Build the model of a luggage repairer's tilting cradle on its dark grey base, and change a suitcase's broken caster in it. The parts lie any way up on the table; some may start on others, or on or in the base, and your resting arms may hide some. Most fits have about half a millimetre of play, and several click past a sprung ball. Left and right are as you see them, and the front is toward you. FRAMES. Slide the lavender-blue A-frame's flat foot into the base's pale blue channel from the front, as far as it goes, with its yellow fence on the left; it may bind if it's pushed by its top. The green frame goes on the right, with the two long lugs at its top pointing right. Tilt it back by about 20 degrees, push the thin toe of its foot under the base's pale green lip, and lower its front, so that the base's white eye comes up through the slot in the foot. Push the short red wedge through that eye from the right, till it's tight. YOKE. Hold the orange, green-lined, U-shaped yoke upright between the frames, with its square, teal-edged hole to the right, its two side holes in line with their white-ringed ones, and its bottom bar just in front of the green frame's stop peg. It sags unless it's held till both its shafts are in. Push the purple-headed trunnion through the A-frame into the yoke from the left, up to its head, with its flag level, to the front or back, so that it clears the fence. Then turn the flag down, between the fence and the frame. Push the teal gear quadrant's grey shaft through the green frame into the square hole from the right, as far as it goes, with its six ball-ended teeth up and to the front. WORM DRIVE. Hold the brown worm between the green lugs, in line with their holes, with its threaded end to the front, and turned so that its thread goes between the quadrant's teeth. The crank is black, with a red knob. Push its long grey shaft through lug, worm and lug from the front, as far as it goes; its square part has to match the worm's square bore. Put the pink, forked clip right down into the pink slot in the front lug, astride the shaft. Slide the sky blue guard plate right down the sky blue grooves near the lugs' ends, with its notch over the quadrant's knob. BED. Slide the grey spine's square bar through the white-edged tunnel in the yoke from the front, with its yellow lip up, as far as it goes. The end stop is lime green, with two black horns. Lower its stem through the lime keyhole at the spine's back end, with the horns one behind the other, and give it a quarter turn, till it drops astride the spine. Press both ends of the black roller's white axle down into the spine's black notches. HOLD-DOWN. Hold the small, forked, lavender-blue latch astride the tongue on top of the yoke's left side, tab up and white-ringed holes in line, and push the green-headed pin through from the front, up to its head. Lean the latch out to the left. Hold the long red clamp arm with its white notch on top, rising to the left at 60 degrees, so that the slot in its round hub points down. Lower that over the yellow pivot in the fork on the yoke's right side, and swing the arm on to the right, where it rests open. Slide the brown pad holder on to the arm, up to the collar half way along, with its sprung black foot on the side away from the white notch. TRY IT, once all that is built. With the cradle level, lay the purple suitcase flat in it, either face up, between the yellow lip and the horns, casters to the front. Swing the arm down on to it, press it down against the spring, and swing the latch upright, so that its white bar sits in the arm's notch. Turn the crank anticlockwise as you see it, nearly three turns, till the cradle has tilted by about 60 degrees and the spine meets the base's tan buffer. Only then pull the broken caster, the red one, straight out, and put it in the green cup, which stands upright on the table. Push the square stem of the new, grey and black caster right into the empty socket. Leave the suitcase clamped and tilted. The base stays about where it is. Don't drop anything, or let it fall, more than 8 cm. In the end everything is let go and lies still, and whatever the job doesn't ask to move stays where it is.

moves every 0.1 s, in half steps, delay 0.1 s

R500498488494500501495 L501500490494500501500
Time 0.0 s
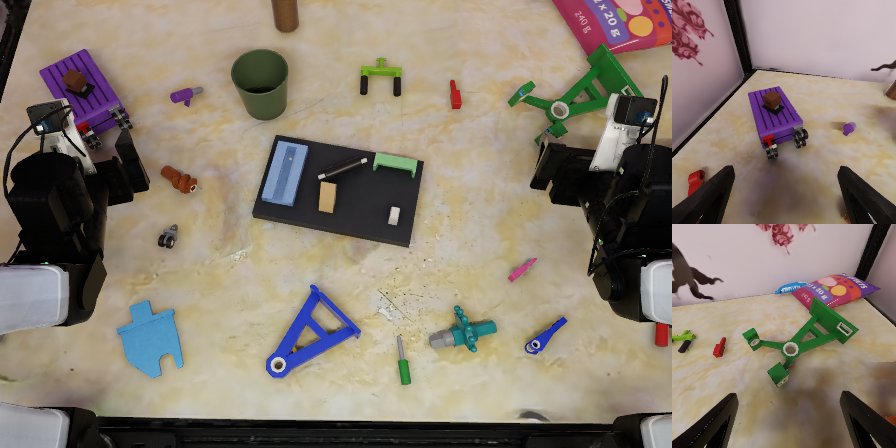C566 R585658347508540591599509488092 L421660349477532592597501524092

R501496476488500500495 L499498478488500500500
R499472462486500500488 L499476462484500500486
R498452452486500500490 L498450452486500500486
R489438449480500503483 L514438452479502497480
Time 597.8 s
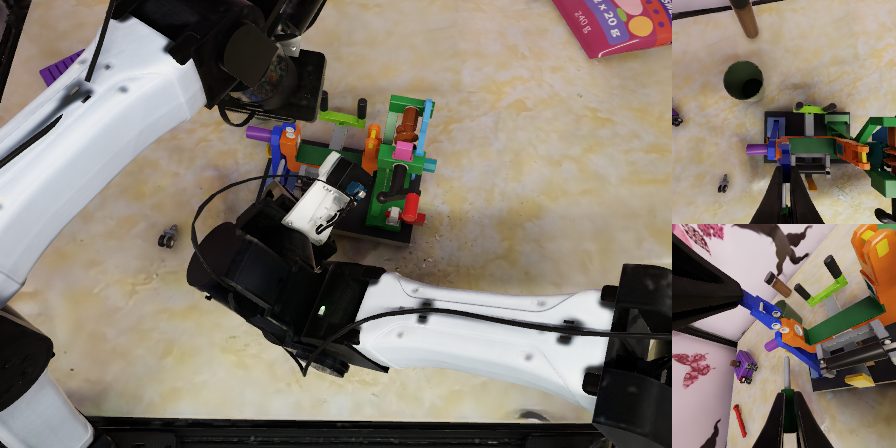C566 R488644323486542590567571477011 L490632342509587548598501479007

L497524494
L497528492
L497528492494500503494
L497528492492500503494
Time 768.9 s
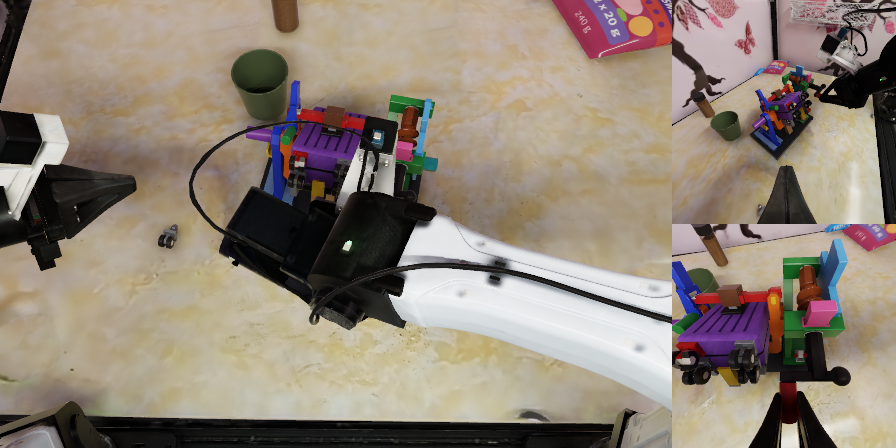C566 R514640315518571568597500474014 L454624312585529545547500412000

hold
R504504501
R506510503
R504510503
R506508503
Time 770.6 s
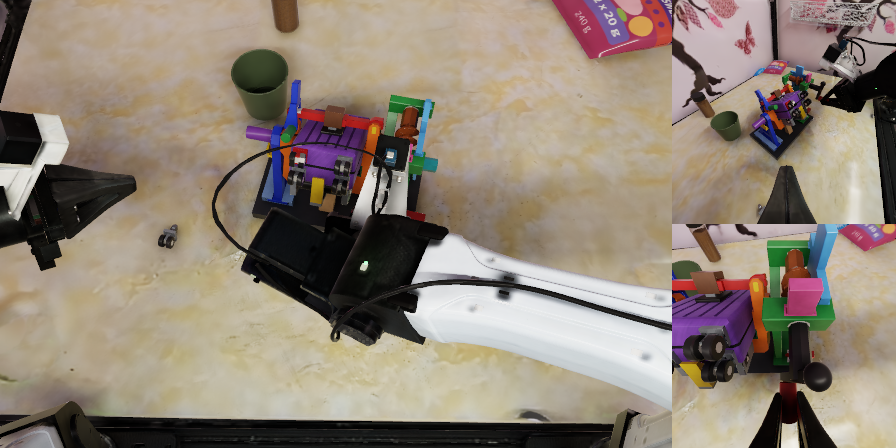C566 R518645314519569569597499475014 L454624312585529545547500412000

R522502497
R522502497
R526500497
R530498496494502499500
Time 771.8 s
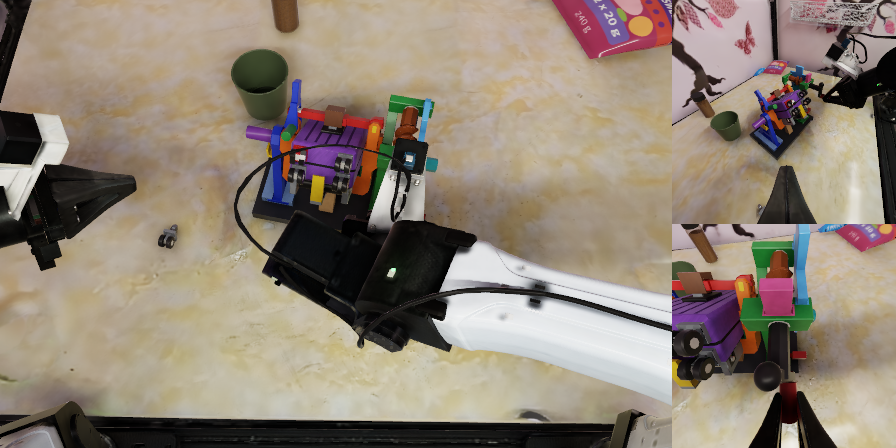C566 R522644313518569570597499476014 L454624312585529545547500412000

R528476496498502502500
R526476497
R522474497
R520472497
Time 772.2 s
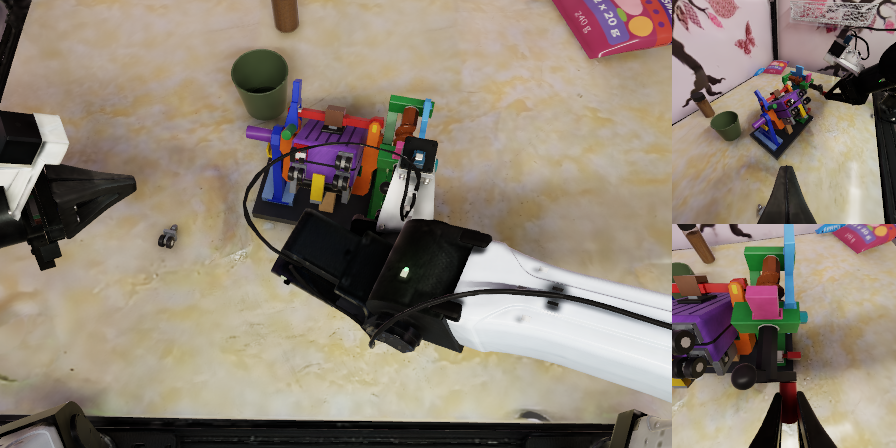C566 R524643312519569569597498476014 L454624312585529545547500412000

R516474498
R516468500
R514464500
R512464500
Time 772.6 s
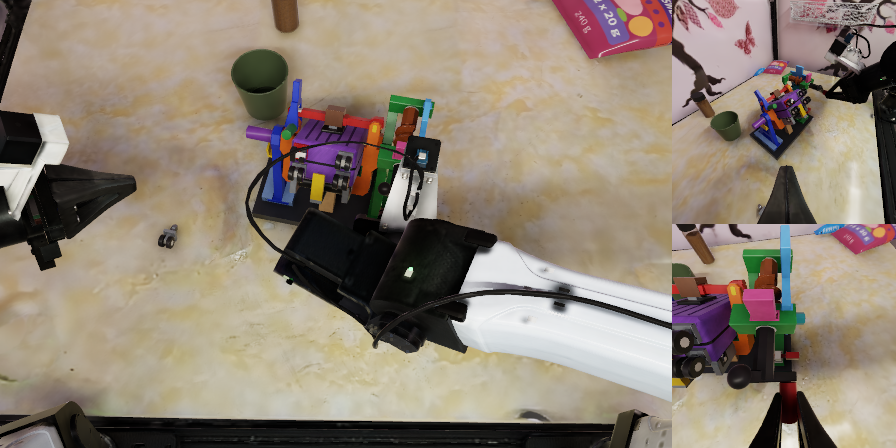C566 R525642312519569569597498476014 L454624312585529545547500412000

R508460501499502506500
R504456499499502508500
R502458500501502508500
R500456500501502508500
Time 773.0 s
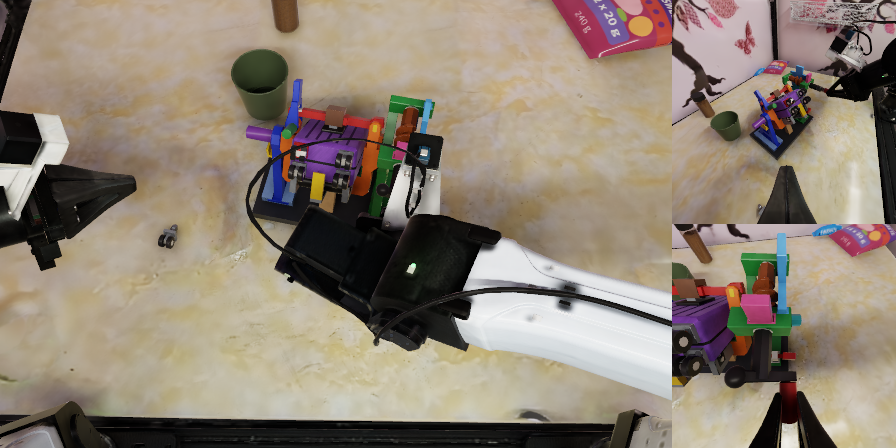C566 R525641312520570569597496476014 L454624312585529545547500412000

R496456502501502510500
R496456502501502510500
R491458505502502512500
R487458506502502512500
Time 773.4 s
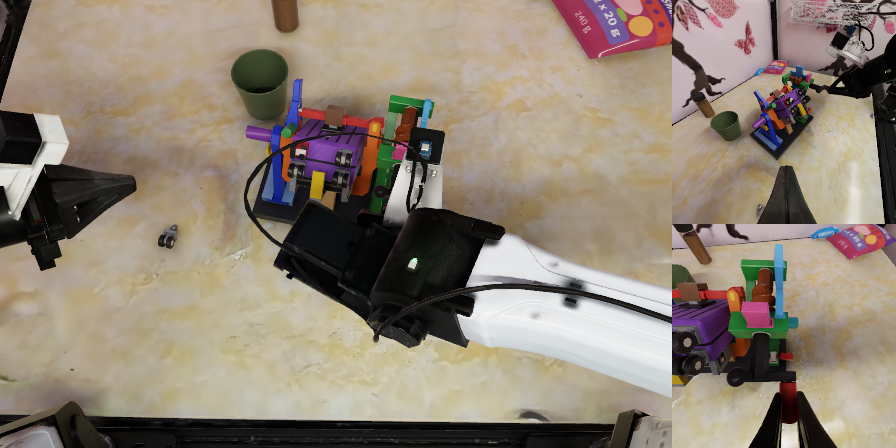C566 R526639312521570568597495476014 L454624312585529545547500412000

R485462506502502512500
R481464507502502512500
R477468507502502512500
R477472507502502512500
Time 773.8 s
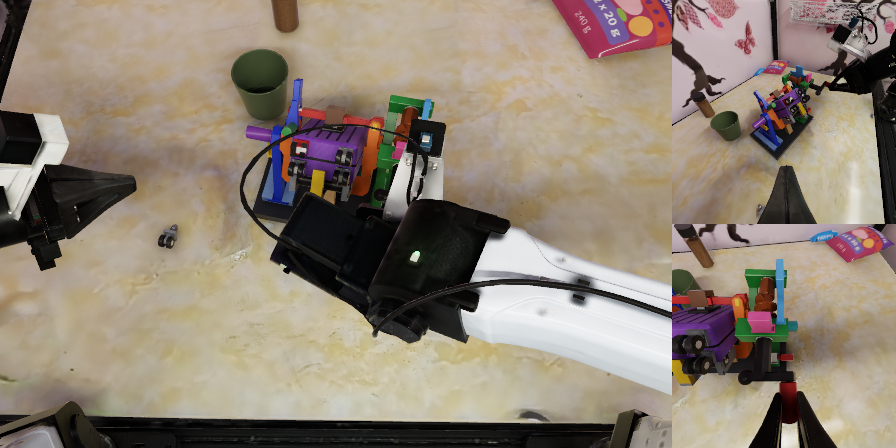C566 R525636312521570568597494475014 L454624312585529545547500412000

R473474508502502514500
R471476508502502514500
R471478508502500514500
R467482508502500514500
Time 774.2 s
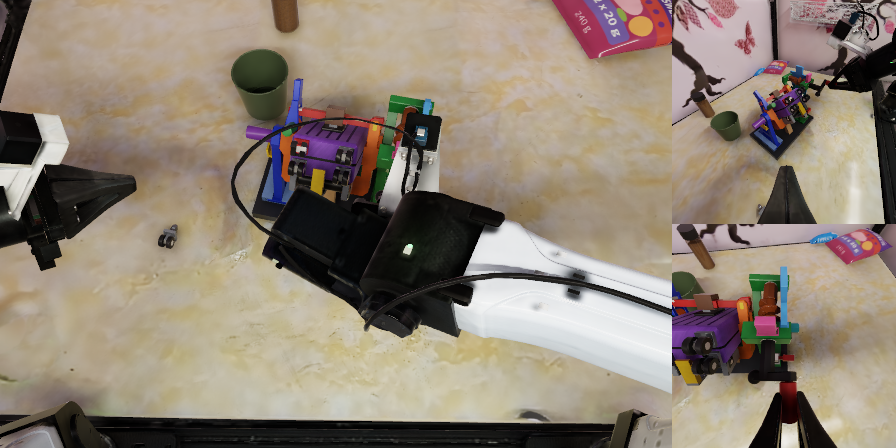C566 R524634312522570568597494475014 L454624312585529545547500412000

R463482509502500516500
R463484509502500516500
R459486511502500516500
R455488512502500518500
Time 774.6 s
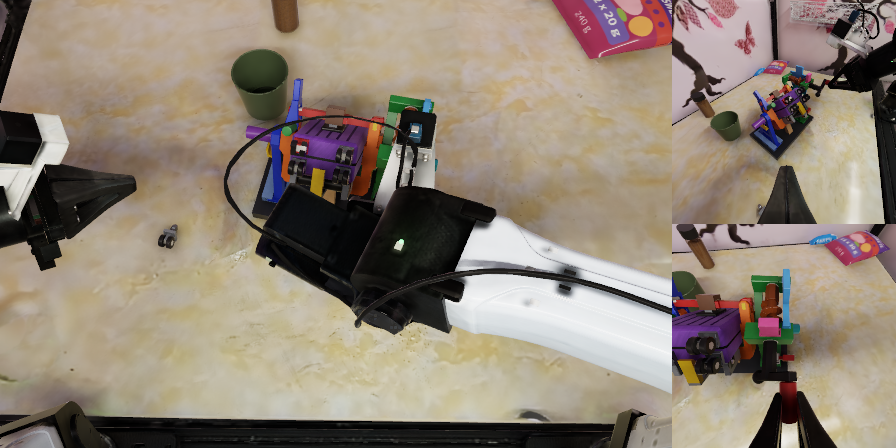C566 R524634312523570567597492475014 L454624312585529545547500412000

R453488512503500520500
R449492513503500522500
R447496513503500522500
R447498513503500520500
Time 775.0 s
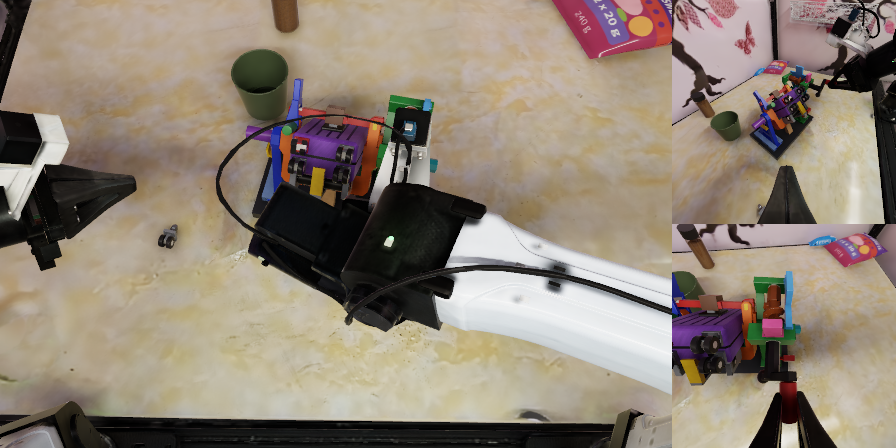C566 R523633313524570567596491475014 L454624312585529545547500412000

R447504513503500522500
R445508513503500522500
R447510513501500522500
R445516513501500522500
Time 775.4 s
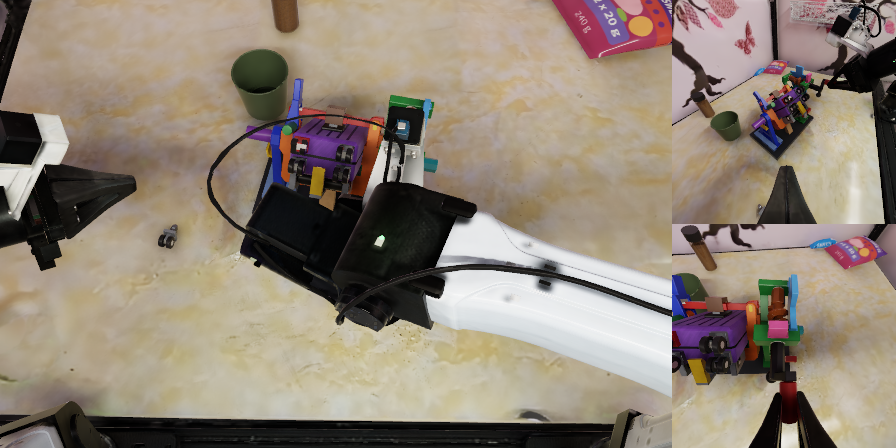C566 R522633313524569568596491475014 L454624312585529545547500412000

R500500500500500500500
R500500500
hold
hold
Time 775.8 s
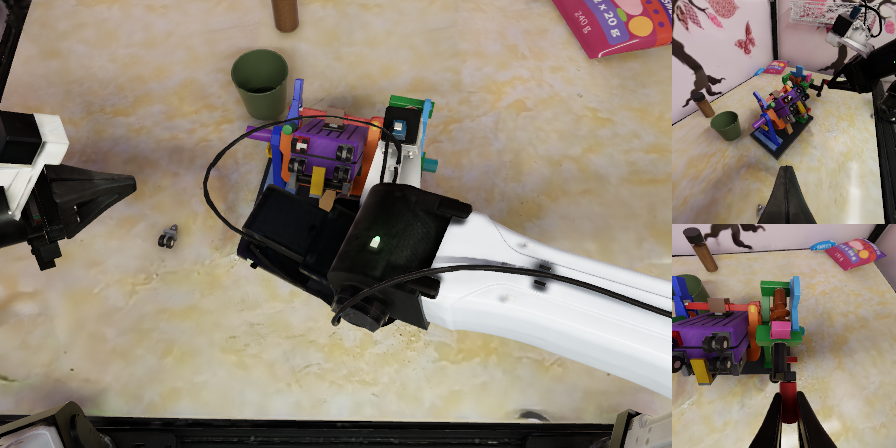C566 R521632313524568569596491475014 L454624312585529545547500412000

R498502500500500502530
R498502500500500502530
R498500500500500502517
hold
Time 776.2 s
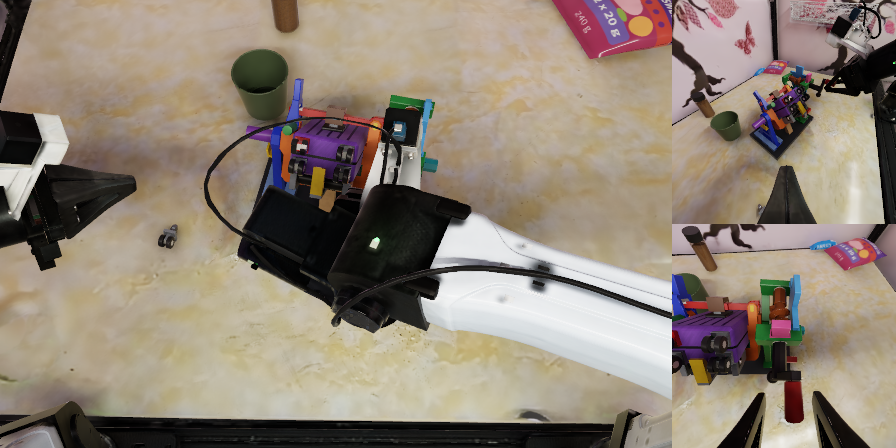C566 R521633313525568569596491475043 L454624312585529545547500412000

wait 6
R504498499500500512495
R508498501497500523495
R510496499497500523494
R506488501498500518495
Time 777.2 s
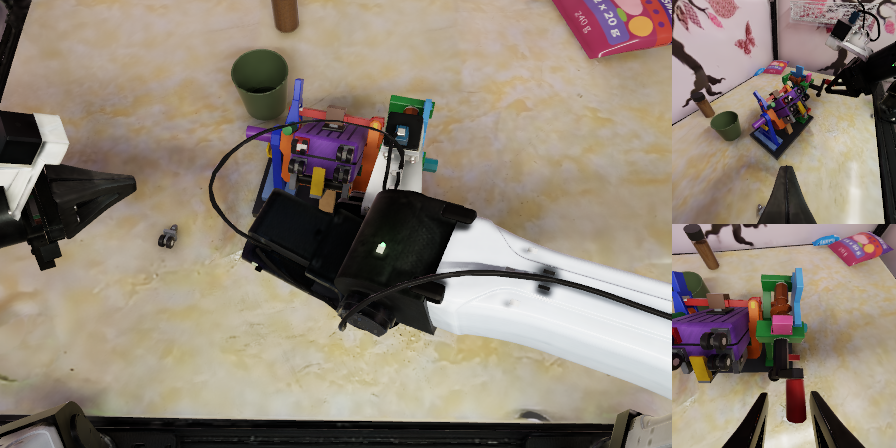C566 R521634312521570568597494475038 L454624312585529545547500412000

R501488504502500512494
R502496504501500506494
R506498503498500502494
R506496503498500502494
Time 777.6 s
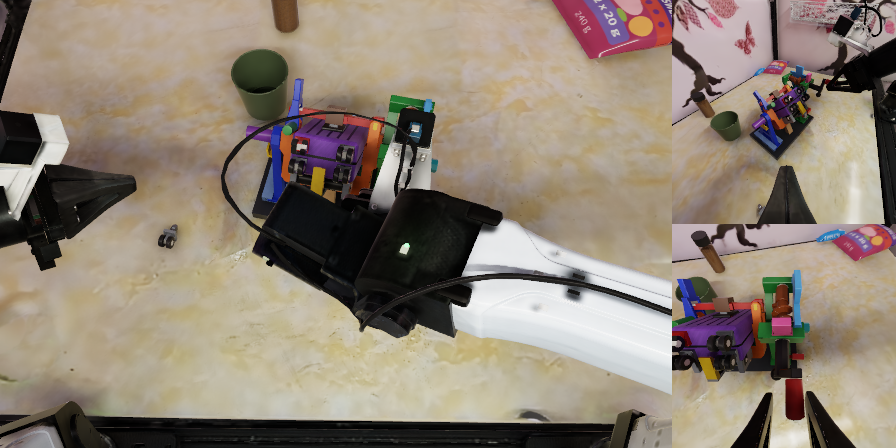C566 R521633312517571568597500476030 L454624312585529545547500412000

R506494501500500502494
R504494501500500502494
R504496499500500502494
R502498500500500500494
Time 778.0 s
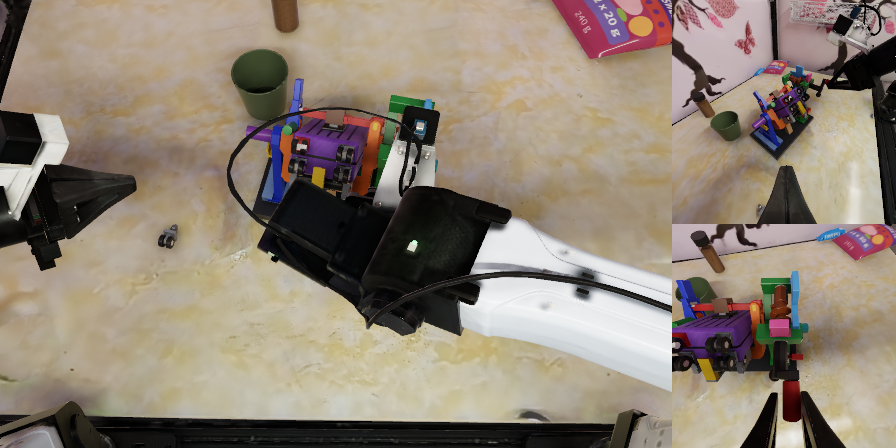C566 R522633313517571568597501476021 L454624312585529545547500412000

R502502500500500500494
R500502500500500500494
R500502500500500500494
R498500500500500500494
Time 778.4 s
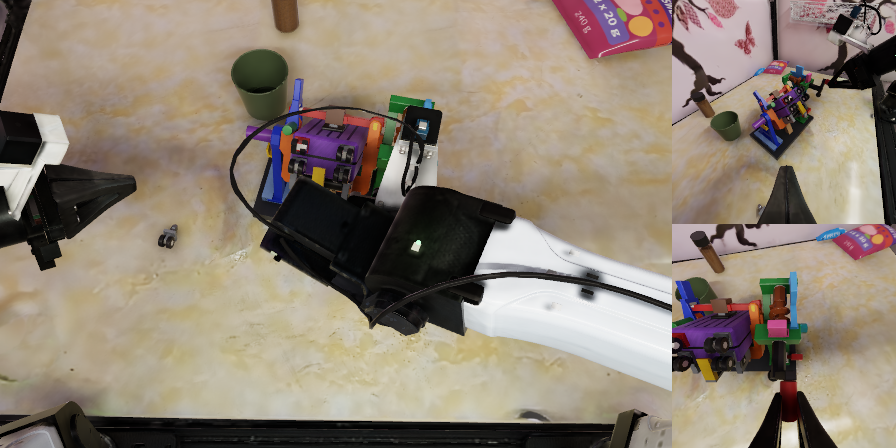C566 R522633313517571568597501476014 L454624312585529545547500412000

R498500500500500500495
R498500500500500500495
R498500500500500500507
hold
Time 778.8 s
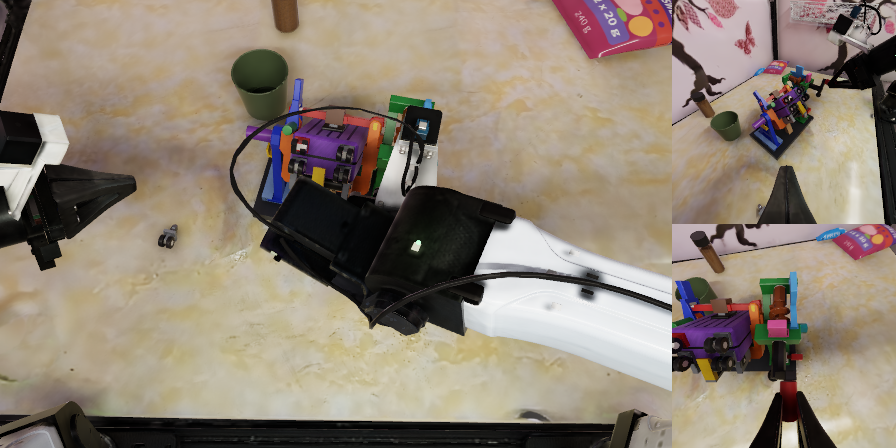C566 R522633313517571568597501476014 L454624312585529545547500412000

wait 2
R492498501
R486496502
R482494502500498502500
R482494502
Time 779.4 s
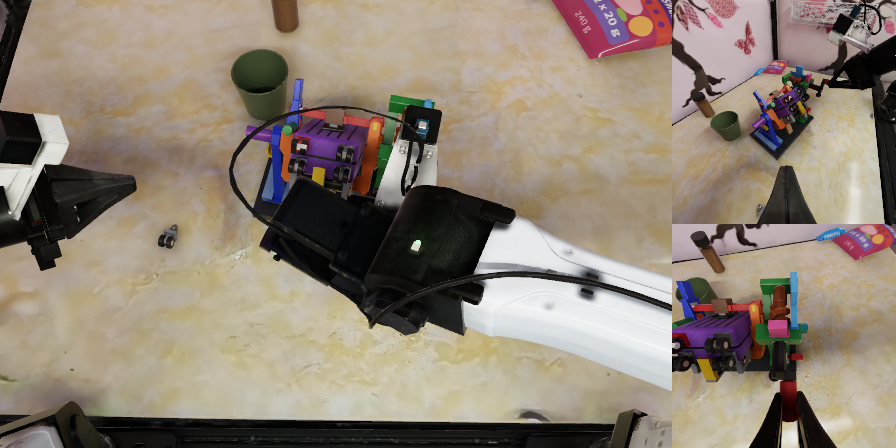C566 R522632313516571568597501476014 L454624312585529545547500412000

R480498503
R476498505
R476498505
R474500505
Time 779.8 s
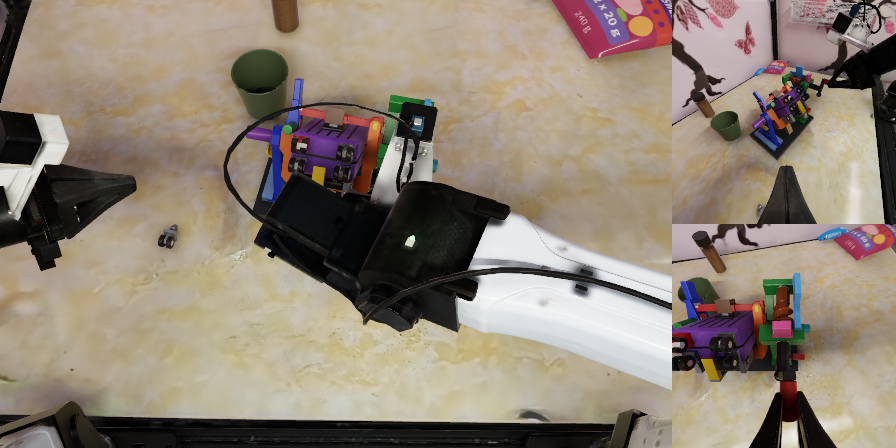C566 R521632313516572568597501476014 L454624312585529545547500412000

R472502506
R474504503
R474506503
R474508503
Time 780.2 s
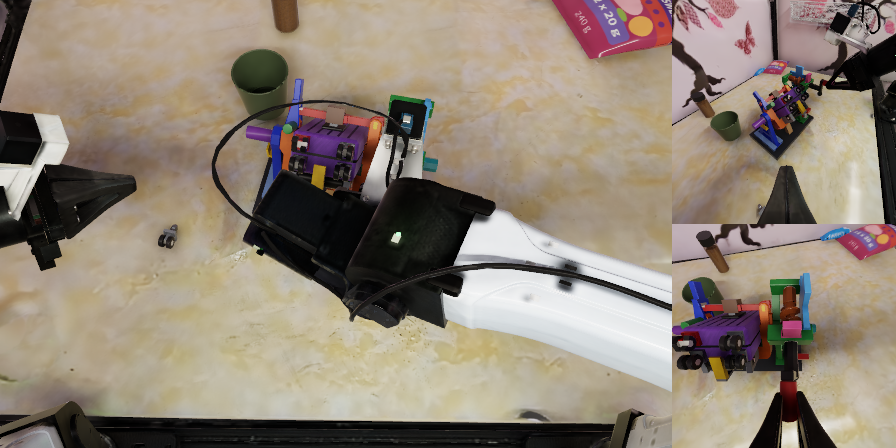C566 R519632314516572568597501476014 L454624312585529545547500412000

R476508503
R474512503
R474514503
R478512503
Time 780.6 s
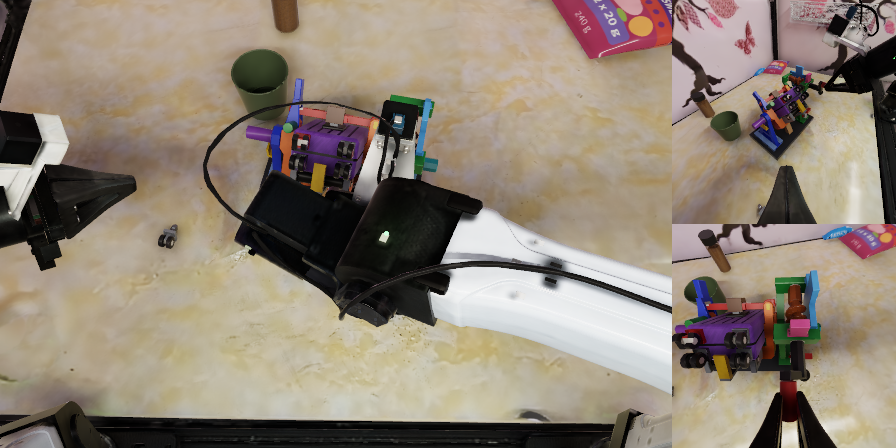C566 R517633314516572568597501476014 L454624312585529545547500412000

R480514503
R480516503
R482516502
R482518502
